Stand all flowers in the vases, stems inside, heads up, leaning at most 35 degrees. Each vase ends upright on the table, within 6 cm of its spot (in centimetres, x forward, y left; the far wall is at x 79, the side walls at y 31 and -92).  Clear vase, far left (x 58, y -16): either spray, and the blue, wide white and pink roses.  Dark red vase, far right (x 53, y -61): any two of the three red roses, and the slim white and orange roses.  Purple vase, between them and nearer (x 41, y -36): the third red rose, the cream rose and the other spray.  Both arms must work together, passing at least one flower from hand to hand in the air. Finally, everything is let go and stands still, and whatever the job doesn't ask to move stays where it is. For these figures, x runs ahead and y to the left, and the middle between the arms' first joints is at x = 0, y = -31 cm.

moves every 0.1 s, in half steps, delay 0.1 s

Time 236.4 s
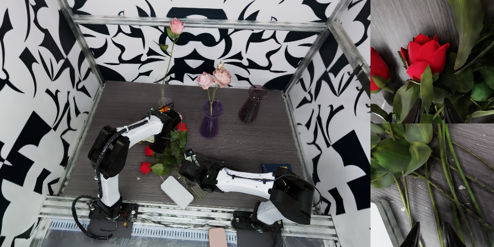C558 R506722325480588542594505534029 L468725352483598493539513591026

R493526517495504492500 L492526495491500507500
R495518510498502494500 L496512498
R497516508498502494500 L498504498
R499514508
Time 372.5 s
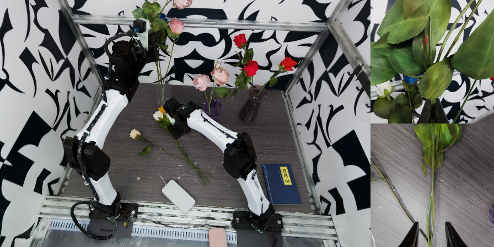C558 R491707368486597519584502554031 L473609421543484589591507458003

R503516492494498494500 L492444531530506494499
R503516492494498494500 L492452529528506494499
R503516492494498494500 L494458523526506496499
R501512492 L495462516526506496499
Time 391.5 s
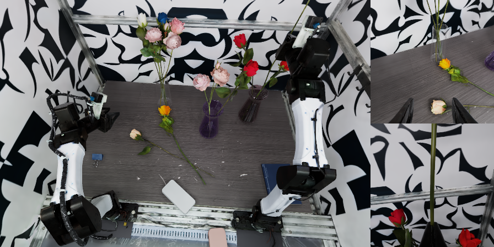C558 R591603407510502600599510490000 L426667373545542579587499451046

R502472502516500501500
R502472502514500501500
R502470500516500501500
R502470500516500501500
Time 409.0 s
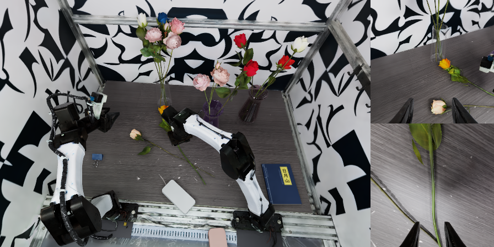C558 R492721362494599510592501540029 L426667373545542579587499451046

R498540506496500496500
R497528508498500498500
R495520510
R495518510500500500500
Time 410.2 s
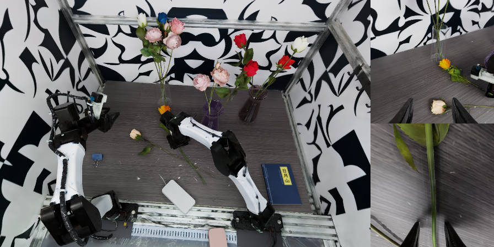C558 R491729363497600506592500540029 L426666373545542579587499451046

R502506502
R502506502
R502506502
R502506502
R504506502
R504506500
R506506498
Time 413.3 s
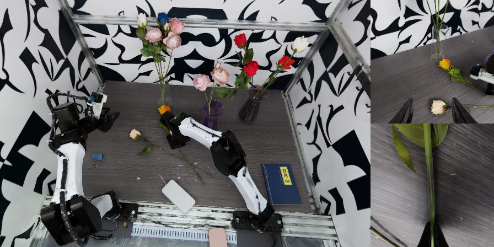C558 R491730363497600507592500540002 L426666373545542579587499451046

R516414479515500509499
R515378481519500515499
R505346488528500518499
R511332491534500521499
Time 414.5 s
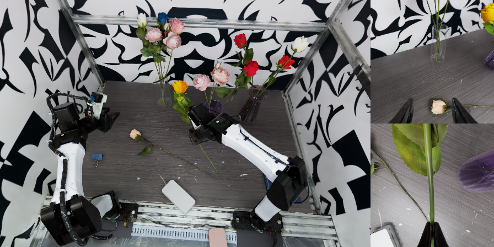C558 R515682354477588542591505540002 L426666373545542579587499451046

R579346514560498527499
R577344514560498527499
R577346514560498527499
R578346516558498527499
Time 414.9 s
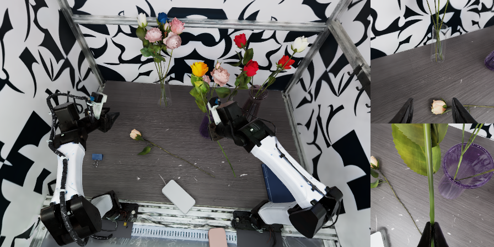C558 R531663355471573562592505538002 L426666373545542579587499451046

R576348518558498525499
R578350520556500526499
R576350520556498524499
R576342520558498523499
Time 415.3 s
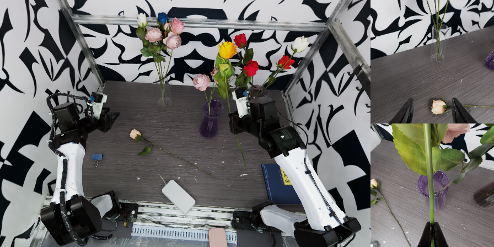C558 R547649359469558575594507533002 L426666373545542579587499451046

R576330520562498523499
R541350509556492518499
R539344505557492515499
R544340504557492515499
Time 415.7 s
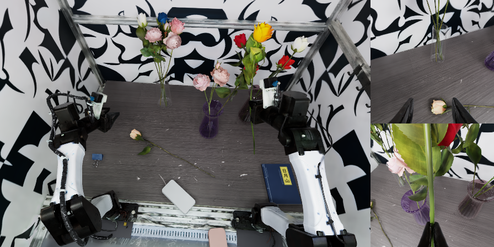C558 R560638363468545584595511530002 L426666373545542579587499451046

R536356501551494512499
R536358519553496510499
R529368538549494510499
R533376560547498510499
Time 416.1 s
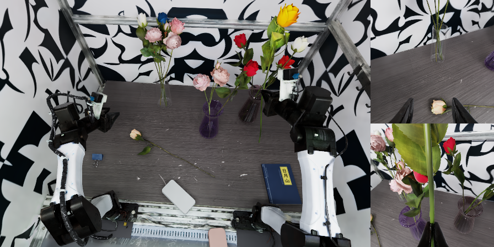C558 R569625367468530590595513530002 L426666373545542579587499451046

R533382568545502508499
R517386563545500506499
R505394534540500503499
R507392536540502501499
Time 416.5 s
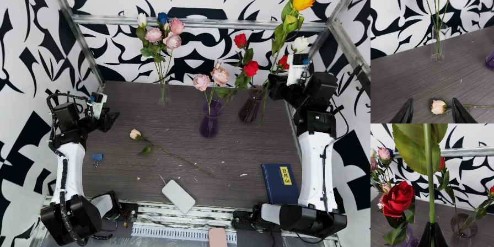C558 R575621381470522593595516527002 L426666373545542579587499451046

R509390541540504501499
R519386559542506503499
R517404543536506501499
R517410543534506501499
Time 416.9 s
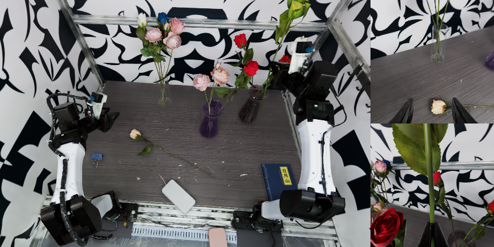C558 R578616392471515594595516527002 L426666373545542579587499451046

R520404545536506501499
R520394553540508501499
R515406535536506501499
R512420527532506499499
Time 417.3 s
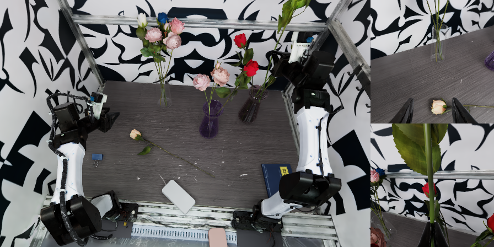C558 R581614402473511596595516526002 L426666373545542579587499451046

R512422519530504500499
R512418519530504498499
R511422517530504498499
R509426511528504498499
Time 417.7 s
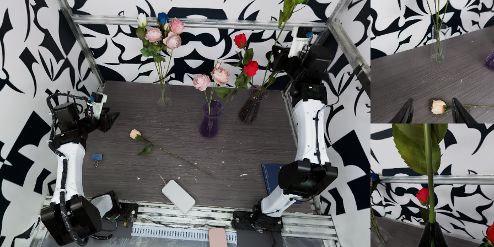C558 R583614409473509596595516525002 L426666373545542579587499451046

R504426500528502498499
R504426494526502498499
R501428492526502498499
R502428494526502498499
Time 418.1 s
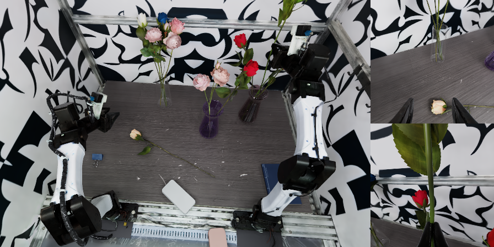C558 R583614411474508596595516525002 L426666373545542579587499451046

R502434496526502498499
R504436498526502498499
R502434494526502498499
R501430490526502498499
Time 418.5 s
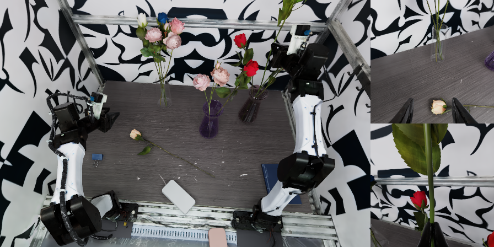C558 R584616413474508596595517525002 L426666373545542579587499451046

R499426486526502498499
R501426484526502498499
R501426484526502498499
R499428484526502496499
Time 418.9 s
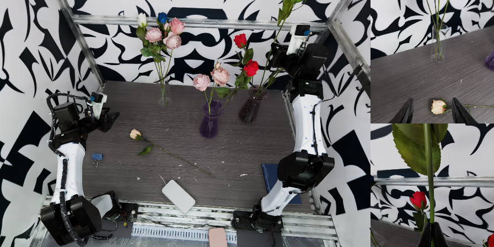C558 R584616414474507596595517525002 L426666373545542579587499451046

R499428484524502496499
R499430484524502496499
R501430484524502496499
R501430484524502496499
R499432484524502498499
R499430482524502496499
R501430482524502496499
R501430482524502496499
R499430482524502496499
R499430482524502496499
R499430482524502496499
R499430482524502496499
R499430482524502496499
R499434482522502498499
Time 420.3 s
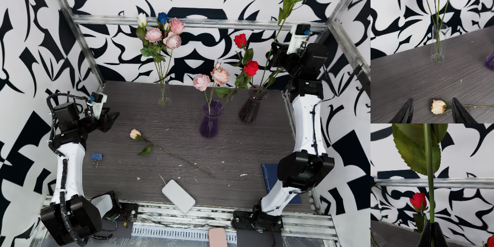C558 R584614414474505596596516525002 L426666373545542579587499451046

R499442484520502498499
R499456484514500499499
R499464486510500499499
R497468486508500499499
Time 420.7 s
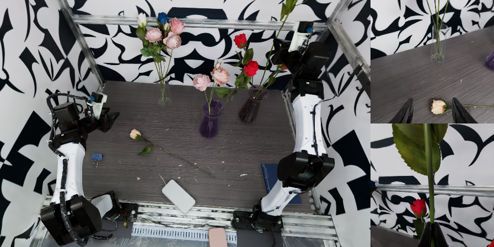C558 R584611413474501597596514525002 L426666373545542579587499451046

R497470486508500499499
R499476488506500500499
R499478488506500500499
R499480488506500500499
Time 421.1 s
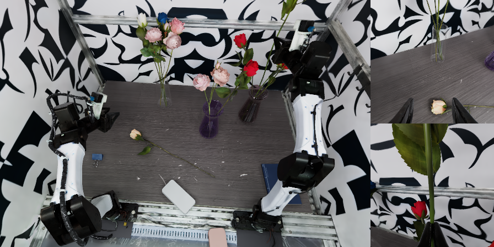C558 R584609413474500597596513525002 L426666373545542579587499451046

R499492488
R499504488
R501532488504500498499
R501554486
R503560484506500496499
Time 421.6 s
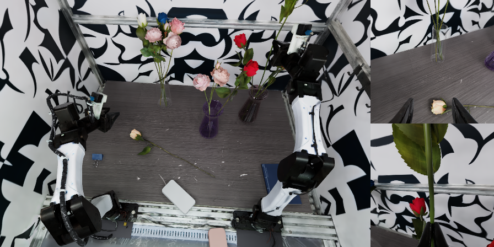C558 R584620414474503597596515525002 L426666373545542579587499451046

R505556482510500495499
R503532482514500495499
R502528480516500495499
R500528480518500495499
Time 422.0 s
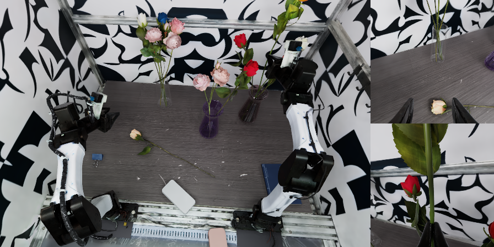C558 R585632414475505597596516524002 L426666373545542579587499451046

R502534478516500495499
R501544482515500493499
R501546482513498491499
R499544484513498491499
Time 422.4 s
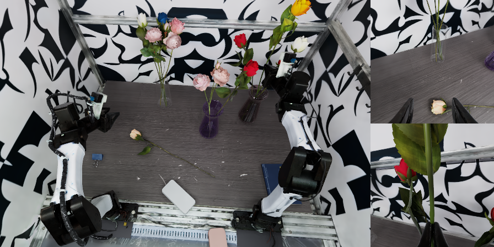C558 R586644413475505597596515524002 L426666373545542579587499451046

R497548486513500489499
R495554488511498487499
R493558493509498487499
R496542496507498489499
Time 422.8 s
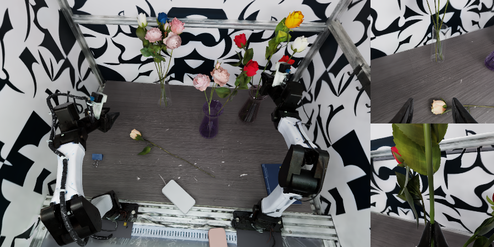C558 R586653412475503597596510524002 L426666373545542579587499451046

R496544498505498492499
R496544498502500494499
R496550498502500494499
R496550500
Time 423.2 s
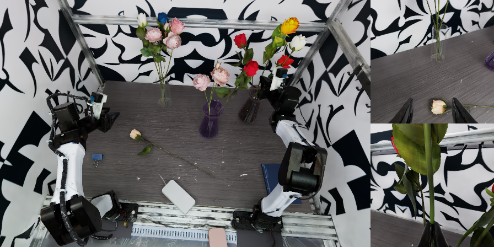C558 R586657412475502597597507525002 L426666373545542579587499451046

R498546498500500494499
R498538498
R498534498
R498534498
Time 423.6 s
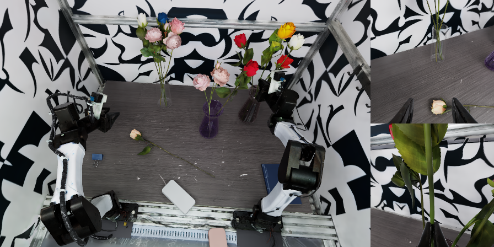C558 R586661412475502597597505525002 L426666373545542579587499451046

R498540498
R498540498
R498536496
R498528496
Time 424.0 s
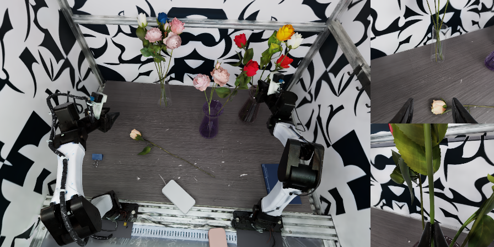C558 R586663412475501597597505525002 L426666373545542579587499451046

R498524496
R498522496
R498524496
R498524496
R498524496
R498524496
R498524496
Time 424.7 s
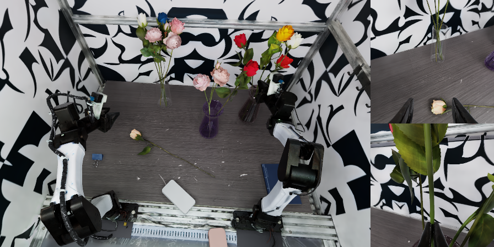C558 R586664412475501597597504525002 L426666373545542579587499451046

R498522498
R498514500
R498506500
hold
